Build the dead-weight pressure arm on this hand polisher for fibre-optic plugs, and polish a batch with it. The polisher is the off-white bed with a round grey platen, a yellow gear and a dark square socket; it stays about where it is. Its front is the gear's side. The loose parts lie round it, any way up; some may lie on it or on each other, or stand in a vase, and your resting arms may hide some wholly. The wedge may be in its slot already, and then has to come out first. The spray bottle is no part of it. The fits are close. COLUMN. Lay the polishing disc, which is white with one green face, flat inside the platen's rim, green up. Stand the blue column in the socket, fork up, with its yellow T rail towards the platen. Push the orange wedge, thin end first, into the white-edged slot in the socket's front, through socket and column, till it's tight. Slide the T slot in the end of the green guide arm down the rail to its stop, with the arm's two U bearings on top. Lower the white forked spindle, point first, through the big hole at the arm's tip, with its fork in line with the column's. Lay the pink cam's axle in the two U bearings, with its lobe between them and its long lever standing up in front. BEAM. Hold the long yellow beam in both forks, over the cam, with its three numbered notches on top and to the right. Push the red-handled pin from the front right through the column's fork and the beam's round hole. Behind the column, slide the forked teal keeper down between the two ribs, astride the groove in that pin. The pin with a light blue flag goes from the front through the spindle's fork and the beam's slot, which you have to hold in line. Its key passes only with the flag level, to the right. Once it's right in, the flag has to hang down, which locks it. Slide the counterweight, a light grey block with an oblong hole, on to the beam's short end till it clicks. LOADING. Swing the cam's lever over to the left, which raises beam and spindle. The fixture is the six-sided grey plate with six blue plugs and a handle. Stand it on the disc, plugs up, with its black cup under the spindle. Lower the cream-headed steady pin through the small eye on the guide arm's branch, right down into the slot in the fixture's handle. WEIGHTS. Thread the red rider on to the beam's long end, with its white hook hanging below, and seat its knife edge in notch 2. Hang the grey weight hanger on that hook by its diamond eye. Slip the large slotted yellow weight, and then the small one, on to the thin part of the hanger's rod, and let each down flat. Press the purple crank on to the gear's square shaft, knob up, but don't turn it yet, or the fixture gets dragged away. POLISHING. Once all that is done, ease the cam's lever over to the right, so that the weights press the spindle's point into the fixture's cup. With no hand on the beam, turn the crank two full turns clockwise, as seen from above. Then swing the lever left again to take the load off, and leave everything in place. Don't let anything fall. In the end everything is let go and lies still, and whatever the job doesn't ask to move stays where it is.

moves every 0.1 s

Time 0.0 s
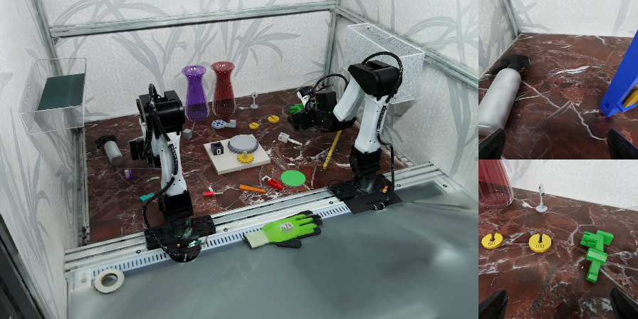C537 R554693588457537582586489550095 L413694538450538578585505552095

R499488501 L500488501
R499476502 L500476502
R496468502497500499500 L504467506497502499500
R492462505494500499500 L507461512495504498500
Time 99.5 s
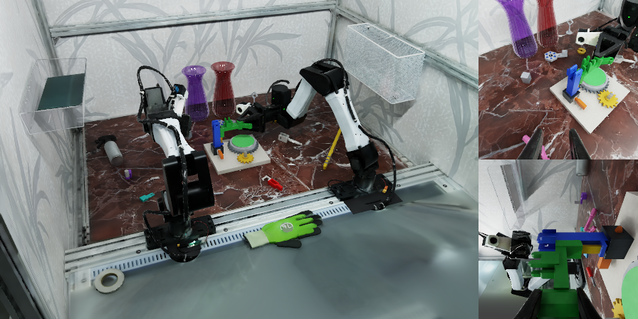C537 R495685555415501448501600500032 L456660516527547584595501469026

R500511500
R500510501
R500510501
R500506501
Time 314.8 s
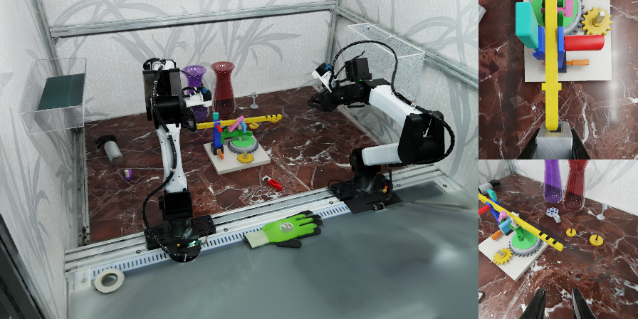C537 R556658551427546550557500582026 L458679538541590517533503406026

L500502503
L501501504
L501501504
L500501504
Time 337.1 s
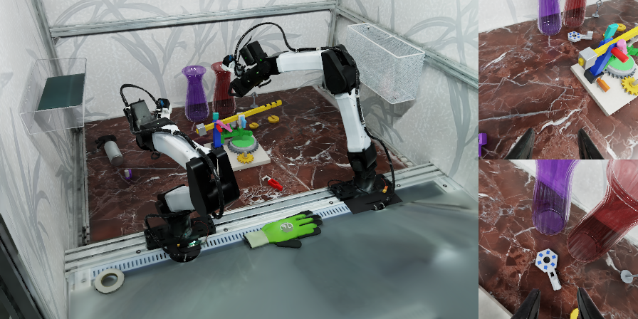C537 R488671592442566547553487584035 L445668509515553583599499483042

R496532511500478505500 L525473523507510501500
R498532510500477506500 L527473522507510501500
R499530508500477507500 L528472521507510501500
R503532508500476509500 L516476516507505501500
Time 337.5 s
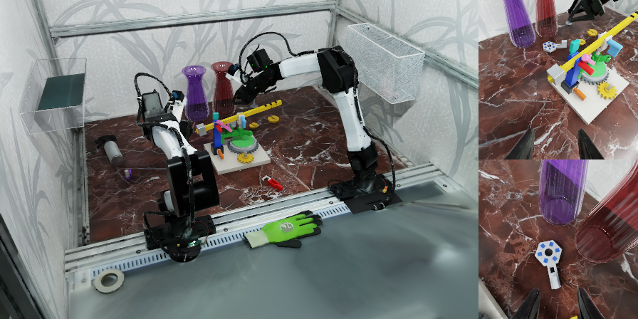C537 R491682594433567533538493592035 L456664514529550581595498468042

R507535506500474511500 L502481511506500502500
R505527503501478510500 L495485507505497502500
R506523501502479512500 L495487506504498502500
R505516499503480513500 L496487506504498502500
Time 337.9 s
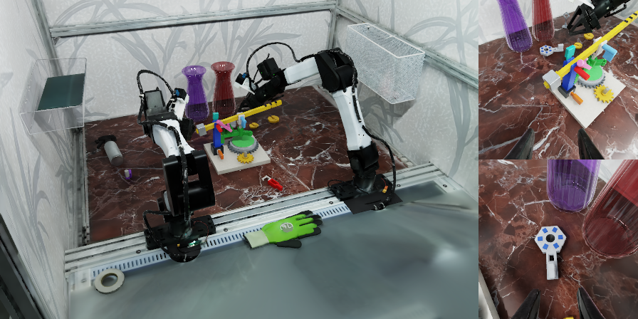C537 R496692596425564518524500597035 L457663515530549582594497467042

R506515499504480513500 L496487506504498502500
R506514500503483511500 L497488505504498502500
R502514499504486510500 L498492503503499502500
R498513497504488510500 L499497501
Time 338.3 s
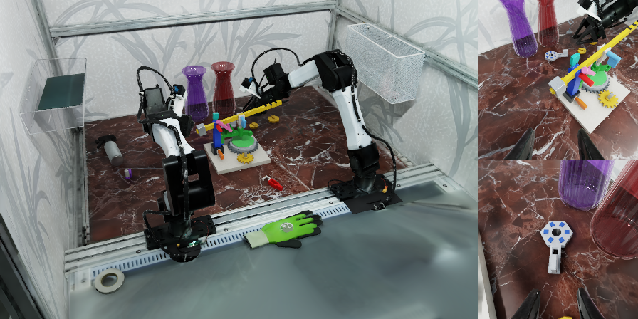C537 R499696596419558509512502599035 L455660516527547584595500469042

R495512497503489509500
R496512499503490508500
R497511501503491508500
R498509502504492508500
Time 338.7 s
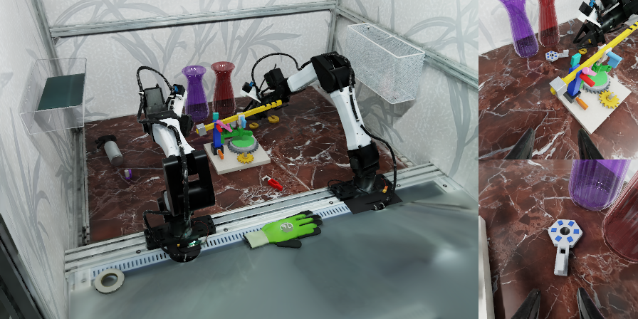C537 R498700594416554503506504600035 L455660516527547584595500470042

R498508502504493508500
R498506502504494507500
R499505502503495506500
R500505502503496505500
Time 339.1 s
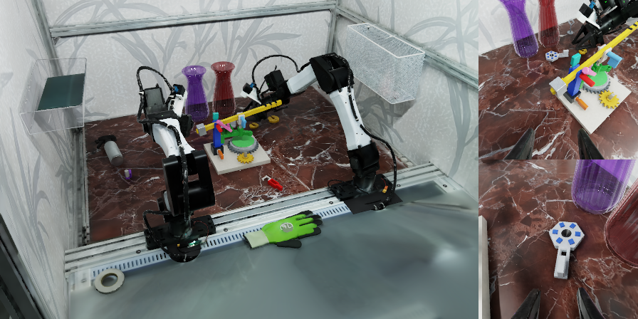C537 R498700594414551501503503600035 L455660516527547584595500470042

R501505502503496504500
R501505502503496503500
R501505501502497503500
R501505501502497503500
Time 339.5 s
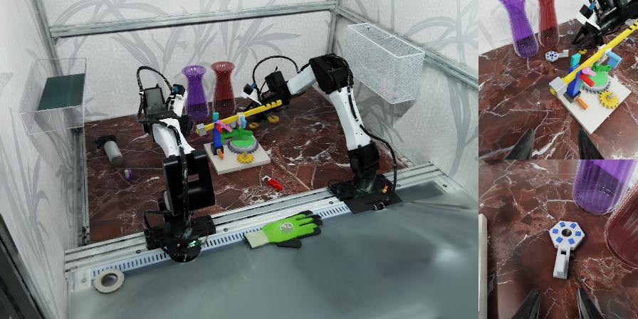C537 R498701595413550500501502600035 L455660516527547584595500469042

R500502501502498502500
hold
hold
hold
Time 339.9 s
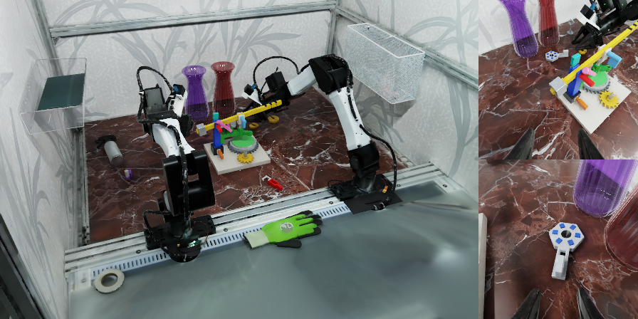C537 R498701595412548499499500600035 L455660516527547584595500469042

hold
R494504498
R488506497
R484508498
R482508500
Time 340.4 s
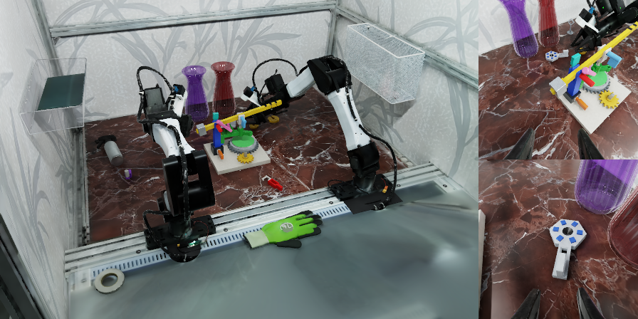C537 R497705594412548498499501600035 L455660516527547584595500469042

R484502502
R485497505
R486494507502502501500
R485495508503503501500
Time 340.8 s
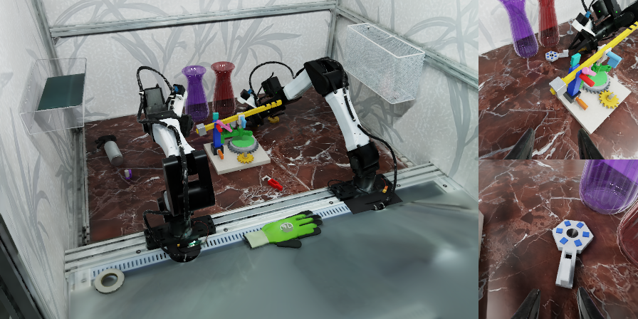C537 R494706594412548497498501600035 L455660516527547584595500469042

R485498506502502501500
R487497505
R487497505
R486496506502503500500
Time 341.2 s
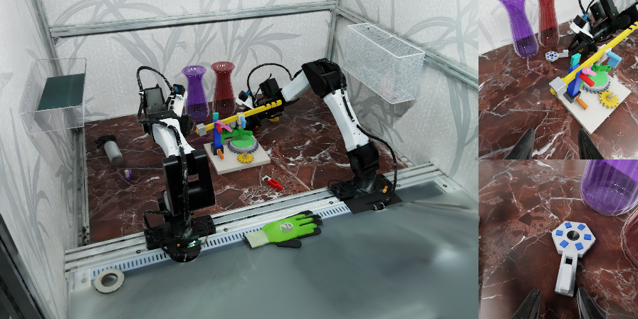C537 R492708594412547497497501600035 L455660516527547584595501469042

R487495506502503500500
R489495505502503500500
R492494506502503500500
R493494506502503500500
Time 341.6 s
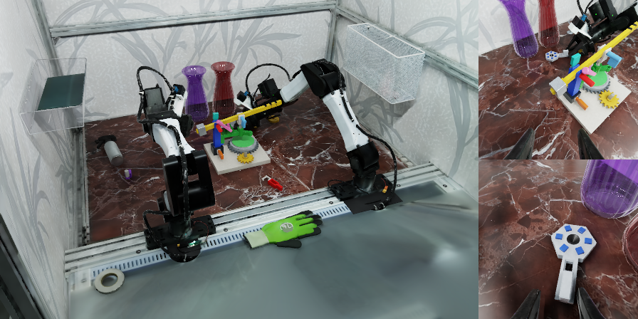C537 R490708594412547498498500600035 L455660516527547584595501469042

R494494506
R494495506501502500464
R494495505501502500464
R496497503500501500486
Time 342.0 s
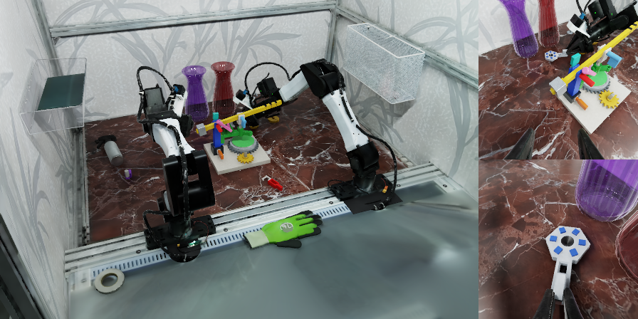C537 R489707595412547500500499600010 L455660516527547584595501469042

R498499500500501500490
R499498500500500500491
R499498500500500500491
R500497500
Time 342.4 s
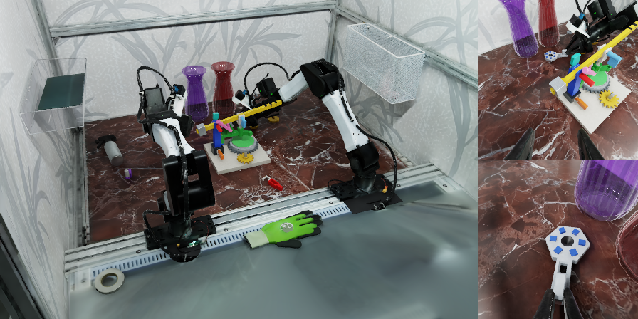C537 R489707595412548500500500600010 L455660516527547584595501469042

R500498500
R500498500
R500498499
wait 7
R500489500
R500479500
R501469500
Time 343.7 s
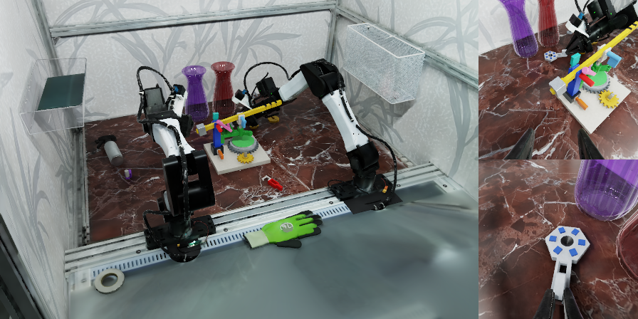C537 R489707595413549500500501600010 L455660516527547584595500469042

R501460500
R500451501
R499447502503500502491
R499458501503500502491
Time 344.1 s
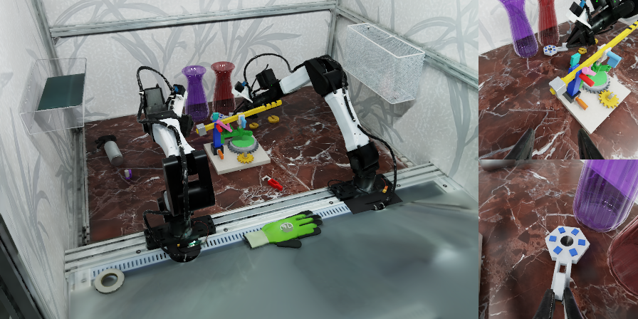C537 R489697595413549500500501600010 L455660516527547584595500469042

R500472500
R501484499
R501489499
R500488500
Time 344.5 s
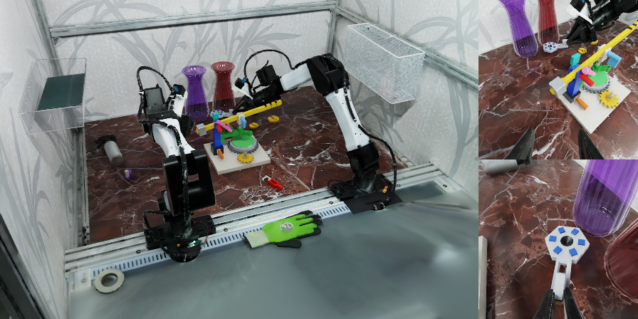C537 R489695595413549499500502600010 L455660516527547584595500469042

R500487500
R500487501503500502491
R500488501503500502491
R500492501
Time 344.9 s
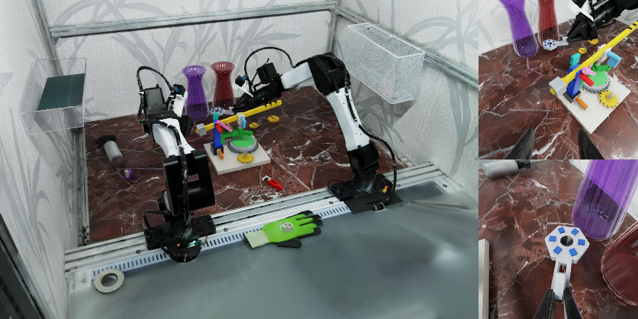C537 R489692595412548500500500600010 L455660516527547584595500469042

hold
R500503500
R500503500
R500503500
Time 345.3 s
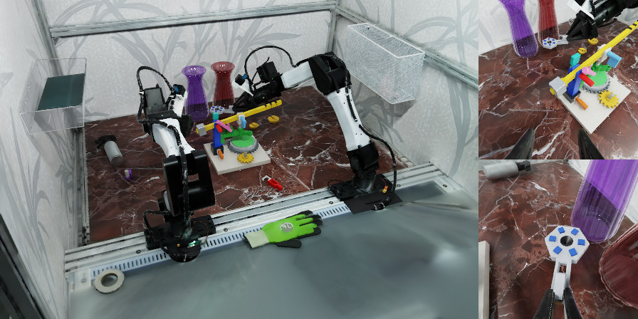C537 R489691595412547501500499600010 L455660516527547584595500469042

R500504500
R500504500
R501504499
R501504499
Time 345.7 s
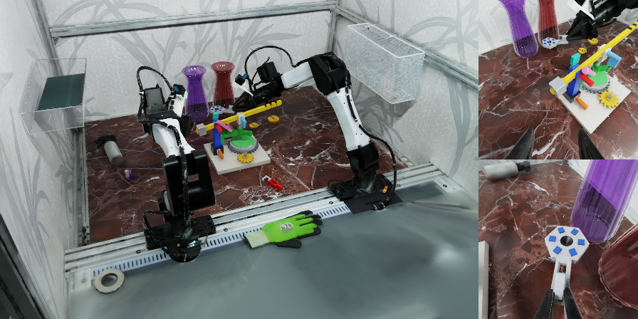C537 R489691595412547501500499600010 L455660516527547584595500469042

R501504499
R500502500
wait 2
R502503497496501496491
R504504494492501493491
R519504494490503489491
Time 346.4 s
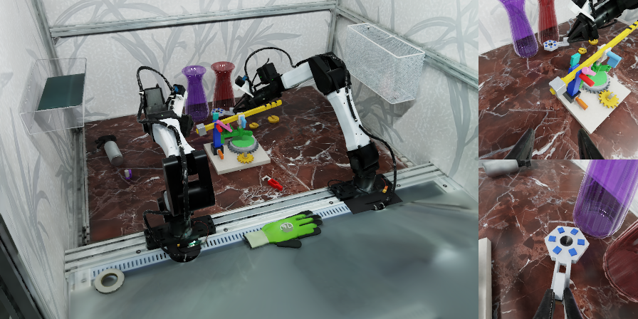C537 R490693594414550499501503600010 L455660516527547584595500469042

R532500496490504487491
R538497498492505487491
R544491499495505489491
R550491499496505490491
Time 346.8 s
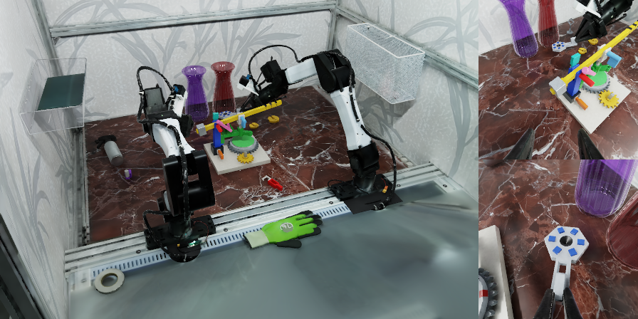C537 R498692593419559499505509599010 L455660516527547584595500469042

R554496496495505490491
R553499490494504492491
R552500486493504493491
R550499482492503495491
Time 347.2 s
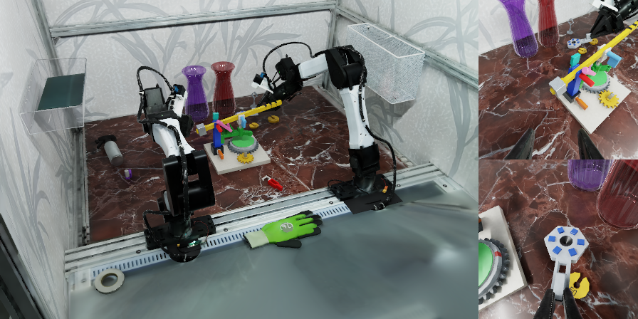C537 R514691591423564501512513598010 L455660516527547584595500469042

R548497480492503497491
R546496477491503498491
R545496474490503499491
R540495469490503501491
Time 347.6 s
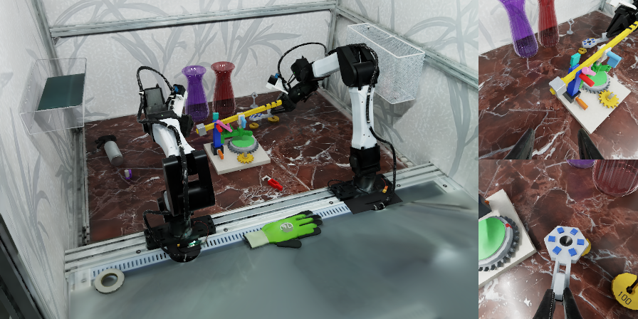C537 R529690587426567502519518597010 L455660516527547584595500469042

R537495464490503503491
R535495462490502504491
R527496458493501506491
R521497455497500507491
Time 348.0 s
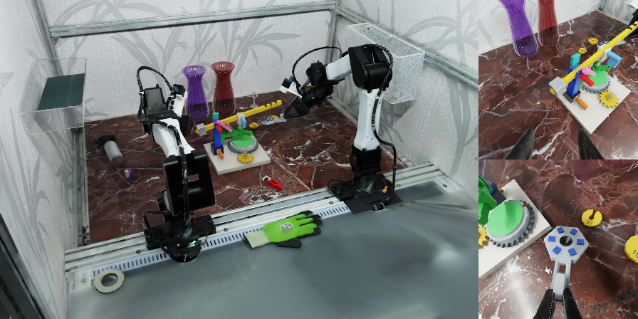C537 R540690576425566502523524594010 L455660516527547584595500469042

R515498453499499508491
R505496456505496510491
R497495460509494511491
R493496464511493511491
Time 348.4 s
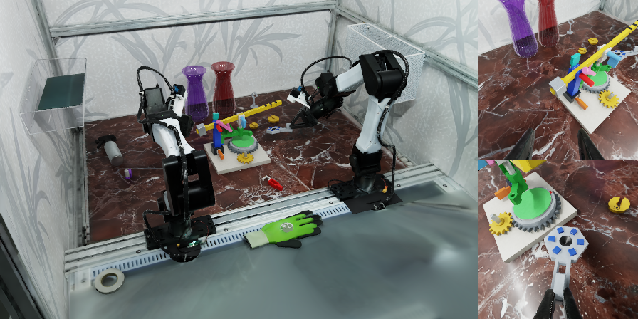C537 R544691561421561504520520596010 L455660516527547584595500469042

R490496467512493511491
R488496470512492511491
R489497474511493510491
R491496480509494509491
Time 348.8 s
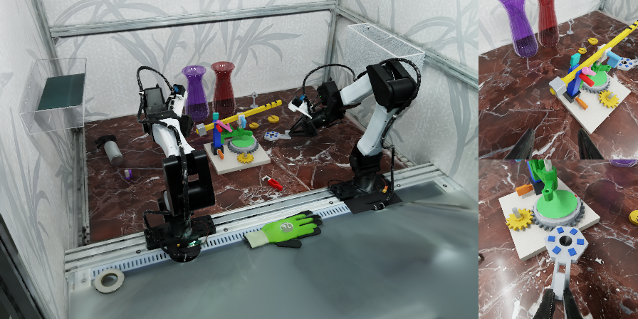C537 R541692551417555506512508599010 L455660516527547584595500469042

R490497486506496507491
R489498489504497506491
R489499491502497505491
R491501493501498505491
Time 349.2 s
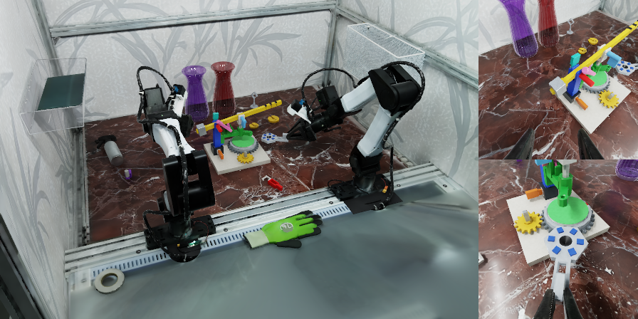C537 R539692547414550506509502600010 L455660516527547584595500469042

R492501495501499504491
R493502494501499504491
R493503493501499503491
R495502496
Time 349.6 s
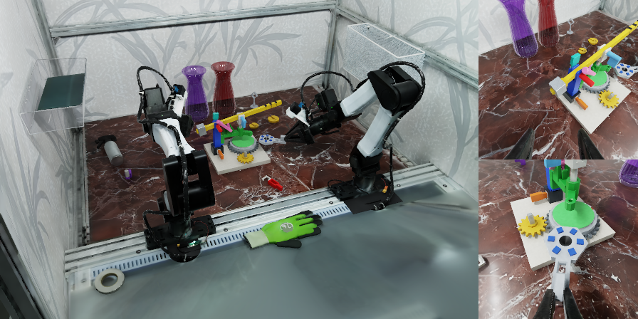C537 R537693545412548506507500600010 L455660516527547584595500469042

R497500499
R498500501
hold
hold
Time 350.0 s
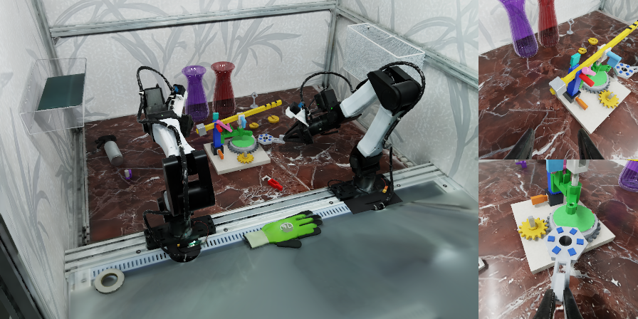C537 R536692545412546506507499600010 L455660516527547584595500469042

R501503500
R501503499
R501503499
R501502499
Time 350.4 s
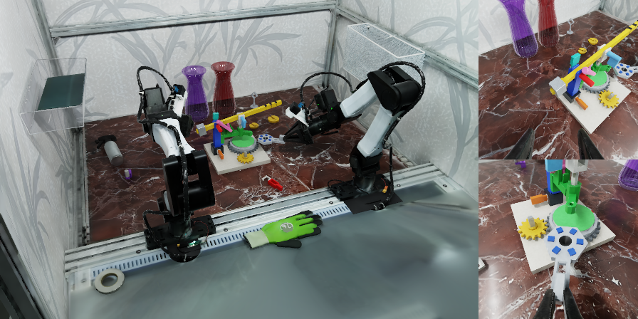C537 R536693545412546506507500600010 L455660516527547584595500469042

hold
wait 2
R490502502
R479503505500501500491
R470504508
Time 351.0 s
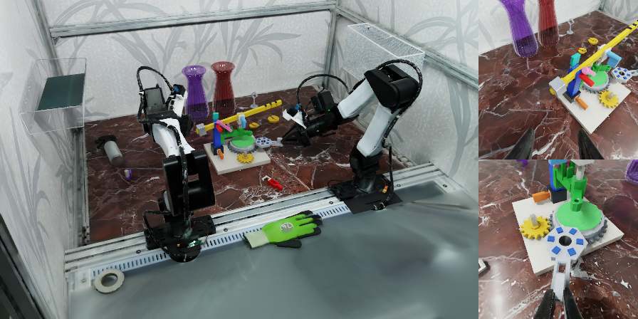C537 R533696543413549504506503600010 L455660516527547584595500469042

R467499514502503502491
R469493519504504503491
R472490520505505504491
R474490523506506503492
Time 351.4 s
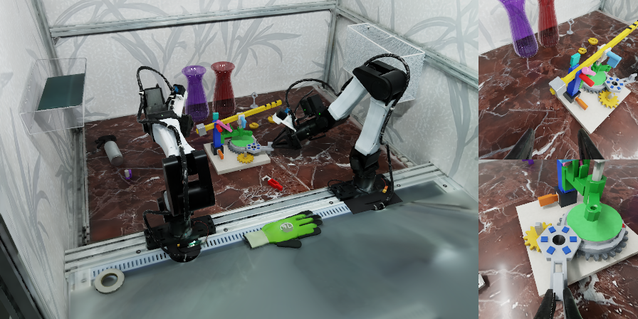C537 R525698542412548500503506600009 L455660516527547584595500469042

R477491526507507502492
R478492522506506502492
R478492517505503503492
R483492514504503502492
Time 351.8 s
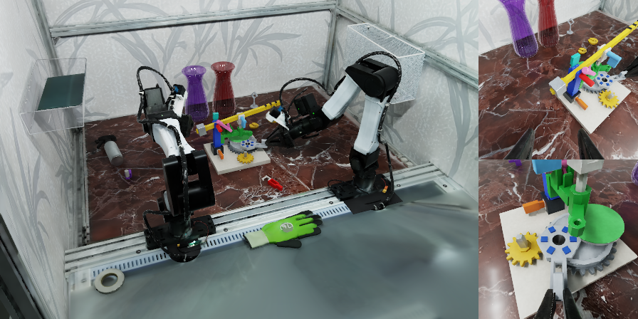C537 R520698546413549505507503600009 L455660516527547584595500469042

R485492513503502502492
R486491513504502502492
R485492514504502502492
R487492511504502502492
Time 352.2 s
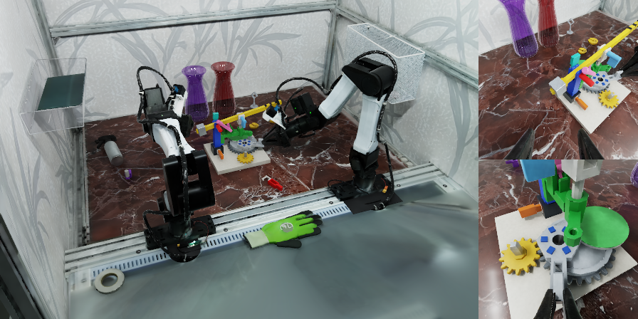C537 R517698547413549505508503600009 L455660516527547584595500469042

R487492510503502503492
R486493510503502503492
R486492511503501503492
R488492510504501502492
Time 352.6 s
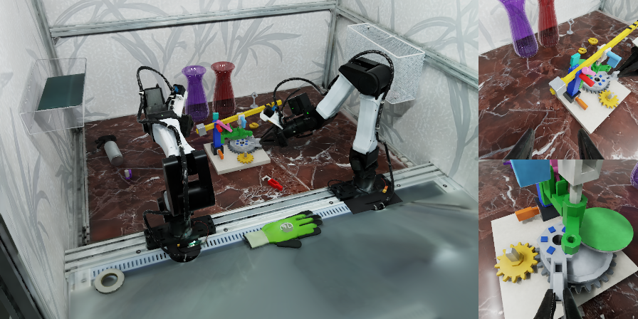C537 R515698548413549506509503600009 L455660516527547584595500469042

R491491509504501502492
R493492508504501502492
R493492507503501502492
R493492507503500502492
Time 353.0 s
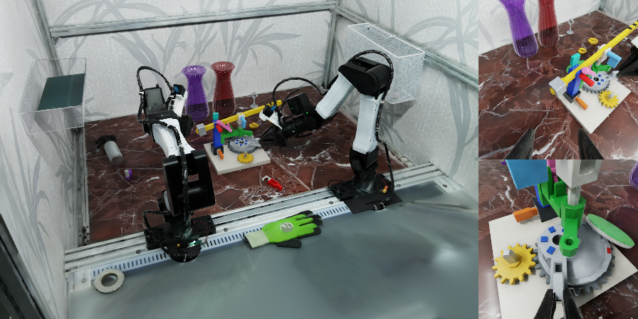C537 R514698548413549507509503600009 L455660516527547584595500469042

R493491507503500503492
R495493506503500502492
R497496503
R498498502
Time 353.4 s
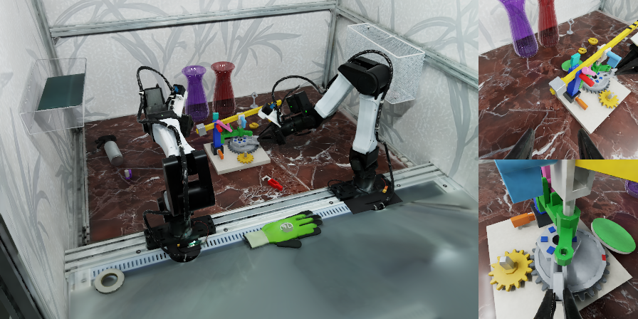C537 R513697550412547508510501600009 L455660516527547584595500469042

R499498501
R499498501
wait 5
R500500500
R499501499
R499502499
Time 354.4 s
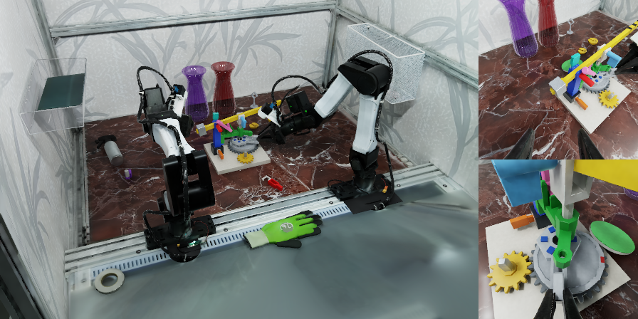C537 R513696550412547508509500600009 L455660516527547584595500469042

R500503499
R501504500
R501505500
R502505499
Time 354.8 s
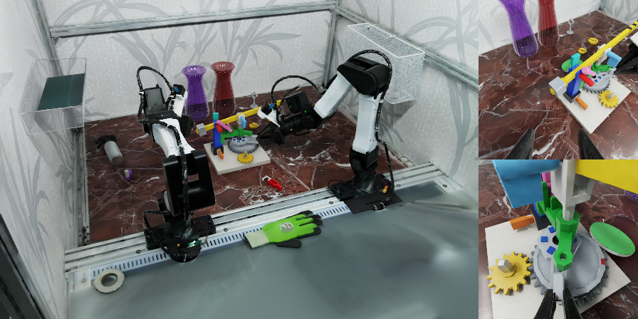C537 R512696550412546508509500600009 L455660516527547584595500469042

R502505499
R502504499
R502504499
R502504499
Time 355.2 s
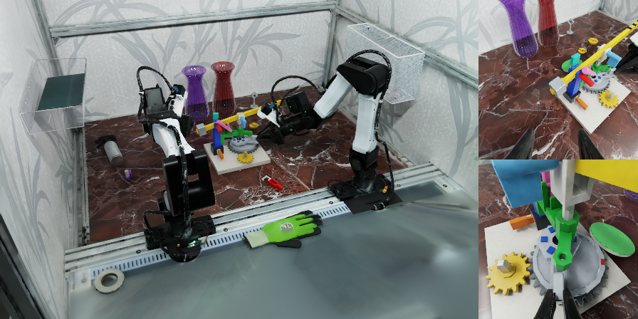C537 R512697550412546508509500600009 L455660516527547584595500469042

R502504499
R502504499
R502503499
R502502499
R502502499
R502502499
hold
